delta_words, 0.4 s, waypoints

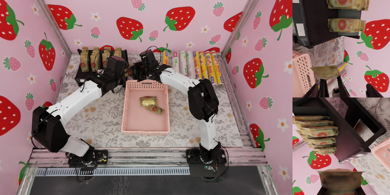R -95 716 602, -69 56 45, 16 73 -66, 32. L -145 652 556, 2 58 82, 0 -82 58, 63. Camera 889, -1 86 51, 100 1 0

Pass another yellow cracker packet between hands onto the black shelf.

R left 13 up 6 away 26 tipaway 3 cw 4 tipleft 3 close 2 L right 3 down 21 away 14 ccw 3 open 1
